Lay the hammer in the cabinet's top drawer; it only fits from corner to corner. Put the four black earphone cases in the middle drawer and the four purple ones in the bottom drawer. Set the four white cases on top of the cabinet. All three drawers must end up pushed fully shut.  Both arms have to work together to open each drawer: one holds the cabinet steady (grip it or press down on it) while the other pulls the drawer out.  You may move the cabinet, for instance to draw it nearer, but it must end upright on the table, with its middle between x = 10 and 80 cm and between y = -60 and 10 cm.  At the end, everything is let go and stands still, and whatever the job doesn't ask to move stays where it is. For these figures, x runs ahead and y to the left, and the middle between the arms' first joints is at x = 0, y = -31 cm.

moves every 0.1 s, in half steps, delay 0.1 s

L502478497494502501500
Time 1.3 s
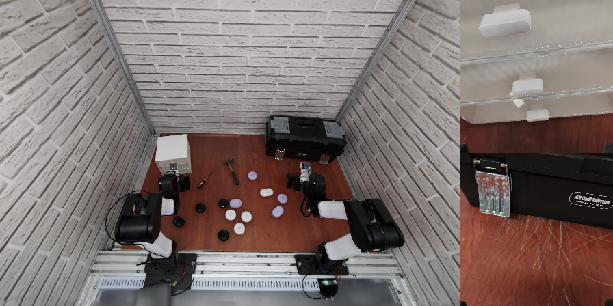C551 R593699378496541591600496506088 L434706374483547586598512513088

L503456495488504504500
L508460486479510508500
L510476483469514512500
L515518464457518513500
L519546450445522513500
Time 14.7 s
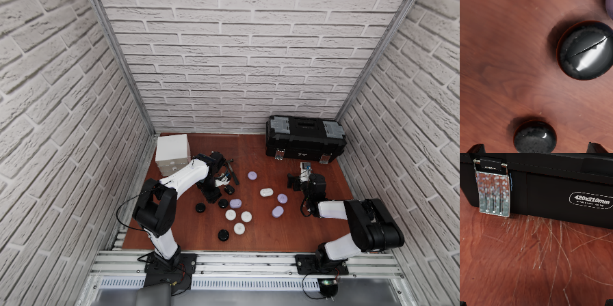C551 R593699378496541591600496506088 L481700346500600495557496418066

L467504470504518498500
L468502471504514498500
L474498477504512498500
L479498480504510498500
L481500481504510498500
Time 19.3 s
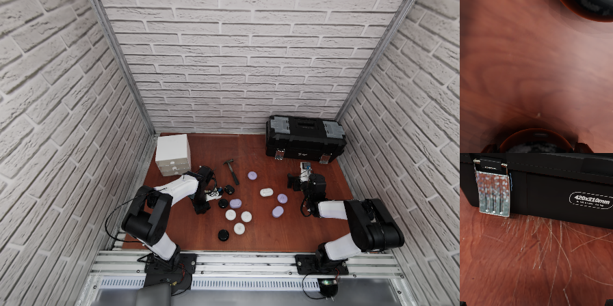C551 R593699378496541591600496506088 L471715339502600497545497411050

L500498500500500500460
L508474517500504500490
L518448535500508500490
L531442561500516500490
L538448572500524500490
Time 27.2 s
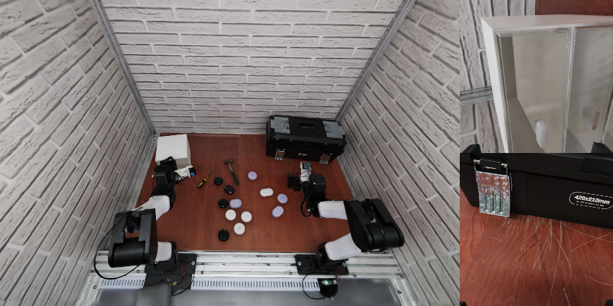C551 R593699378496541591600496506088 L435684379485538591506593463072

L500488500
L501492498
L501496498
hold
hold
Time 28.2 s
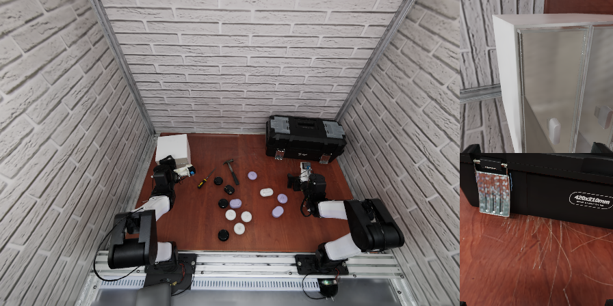C551 R593699378496541591600496506088 L435682380485535592507594466072

L497508524
L498498527
L498488529
L496488533
L496492533504498500500
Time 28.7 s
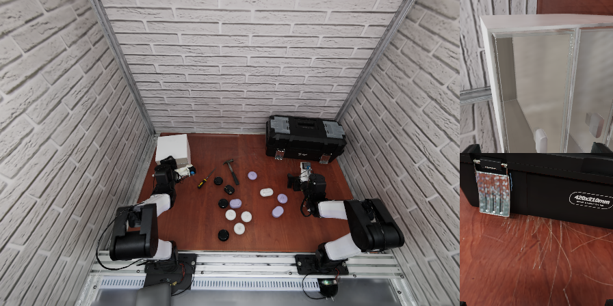C551 R593699378496541591600496506088 L434685382485537592507593464072

L497494528
L495492523
L497490517
L498488518
L499488516
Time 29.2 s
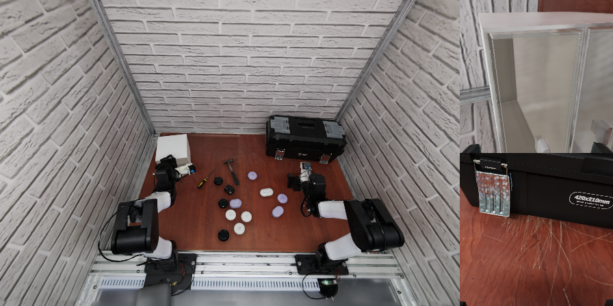C551 R593699378496541591600496506088 L434686383484537592507593464072

L499490516
L500492512
L500498507
hold
hold
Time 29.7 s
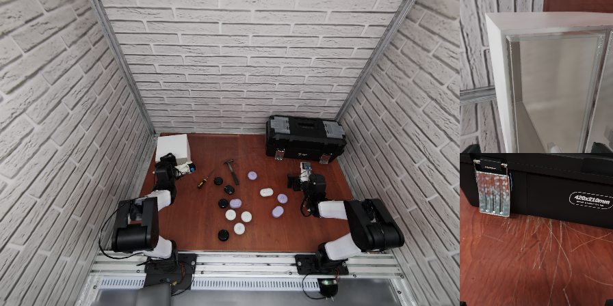C551 R593699378496541591600496506088 L433684385483535592507594465072

hold
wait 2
L500500500500500500492
L501500498500500500492
L501500498500500500484
L500500500500500500484
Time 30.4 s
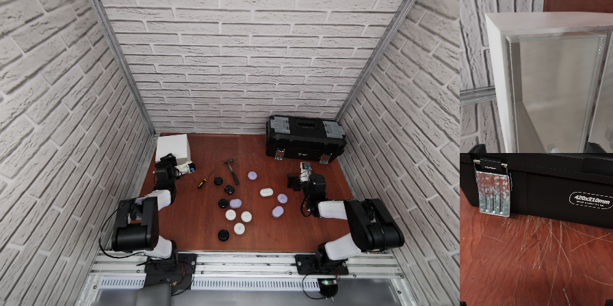C551 R593699378496541591600496506088 L433684386483535592507594465062

L500500500500500500484
L500500500500500500484
L500500500500500500484
L500498500500500500484
L500500500500500500484
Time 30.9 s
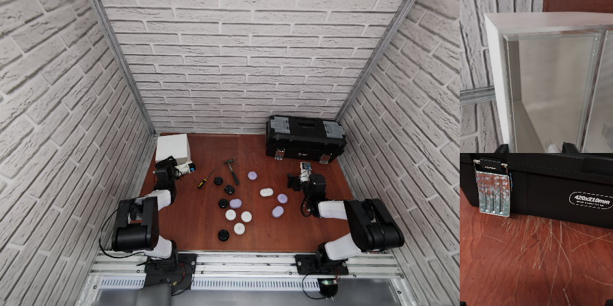C551 R593699378496541591600496506088 L433685386483535592507594465034

L500500500500500500484
L500500500500500500492
L500500500500500500492
L494496475499486502492
L490490452499472502490
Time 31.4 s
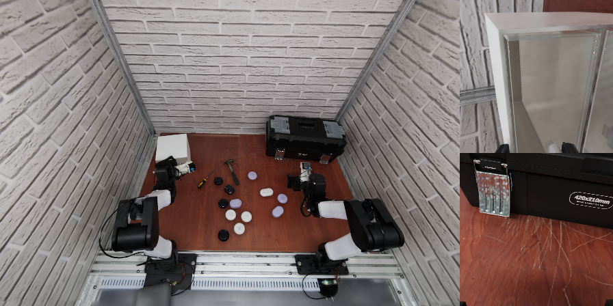C551 R593699378496541591600496506088 L434684386483535592507594465033

L481490427498458503490
L468490410498448503490
L466494406498442503490
L464496405497440505490
L474500404497442505490
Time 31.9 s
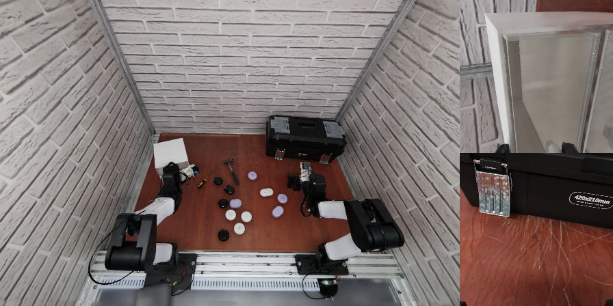C551 R593699378496541591600496506088 L436684375468537587513593465033

L481504401497444505490
L487508403496448507490
L491510403496450507490
L491512408496452507490
L488512413495454509490
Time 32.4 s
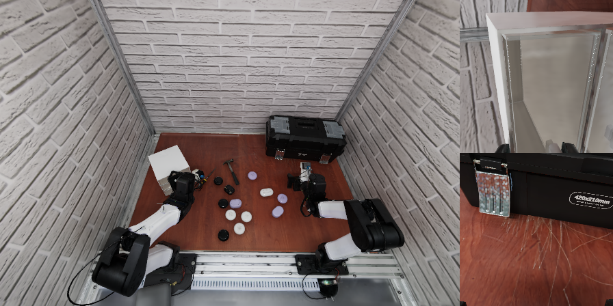C551 R593699378496541591600496506088 L442683362450537578520593469033

L484510422495458509490
L485510430494462510490
L484510434494466510490
L486510439494470510490
L485510444494474510490
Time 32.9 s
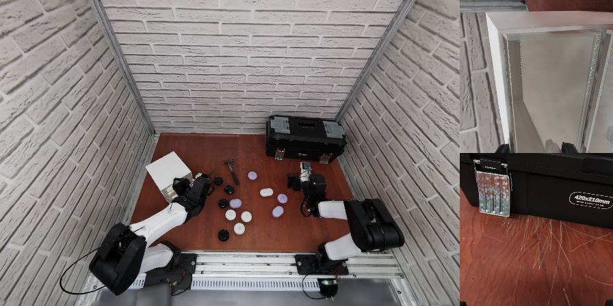C551 R593699378496541591600496506088 L447683353438537570525593473033

L488510448494476510490
L488508450494480510490
L490508452494482510490
L492506453492484509490
L492504455492484509490
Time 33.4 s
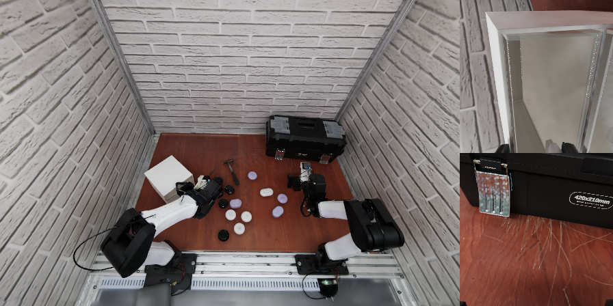C551 R593699378496541591600496506088 L449684349432536564527593476033

L493500458493484507490
L490498459493486507490
L489498460493488507490
L489494465493490507490
L490492466493490507490
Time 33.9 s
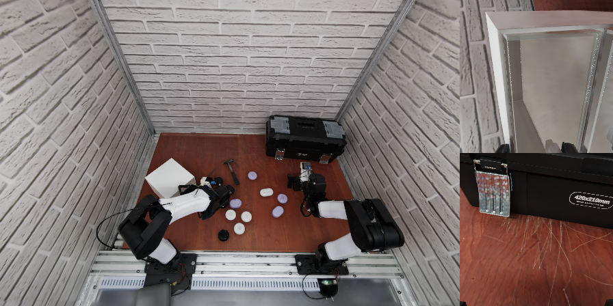C551 R593699378496541591600496506088 L453684345428534560527594479033

L493490470495490509490
L491490473495492509490
L486490477495494509490
L484490481493496507490
L483490482493496507490
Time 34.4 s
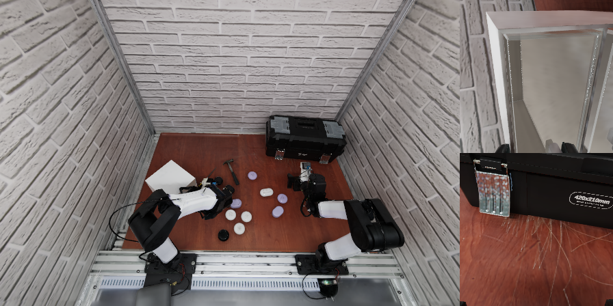C551 R593699378496541591600496506088 L455684343426534558528594480033

L483490485493496507490
L483490485493496507490
L485492486492498509490
L487492487492498509490
L489492491493500507490
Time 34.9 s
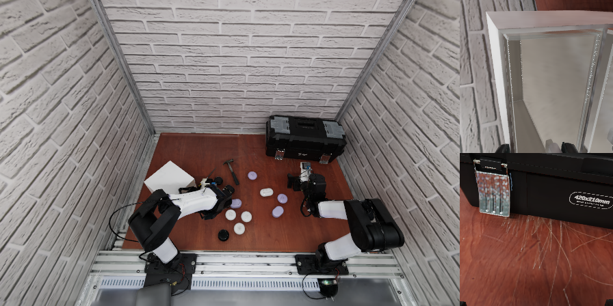C551 R593699378496541591600496506088 L454684342425535556528594480033

L491492495495500509490
L495492497495502509490
L495492497495502509490
L496494500495504509490
L496494500495504509490
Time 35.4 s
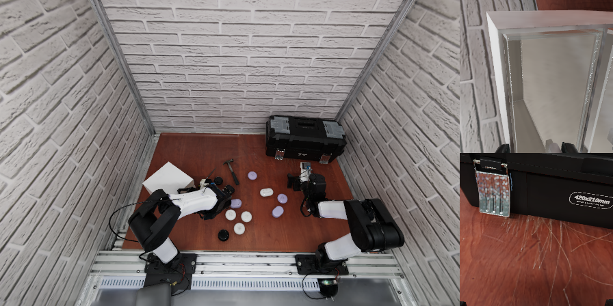C551 R593699378496541591600496506088 L453684341424535555529594480033

L497494501496504507490
L497494501496504507490
L497494501496504507490
L497494501496504507490
L498496499
hold
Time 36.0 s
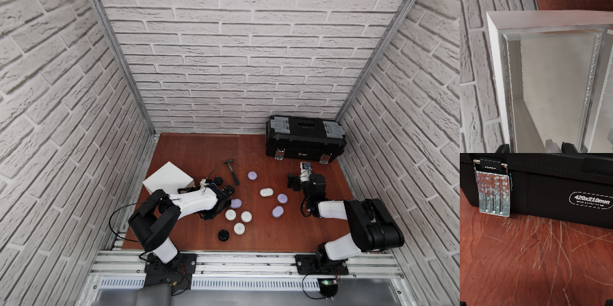C551 R593699378496541591600496506088 L453684341424534555526594478033

hold
hold
hold
R500500500500500500460 L498498499502500501529
R500500500500500500460 L498500499502500501529
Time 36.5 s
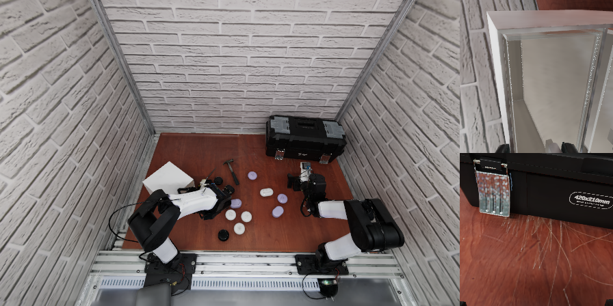C551 R593699378496541591600496506078 L453683341424534555525594476037

R500500500500500500475 L501502503507498497519
R500500500500500500495 L503510502506496490500
L506514501507496488500
L506514501507496488500
L506514501507496488500
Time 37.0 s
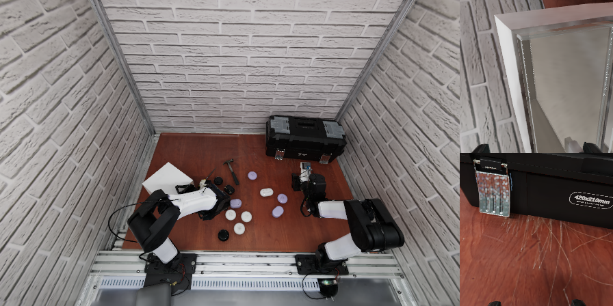C551 R593699378496541591600496506044 L452682341423531556520595475060

L505512503505496489500
R472496511500494500500 L518502490502508492500
R444492519499488502500 L531490477499518494500
R431490524499486502500 L534482472497522498500
R423488526499488502500 L519462477494514499500
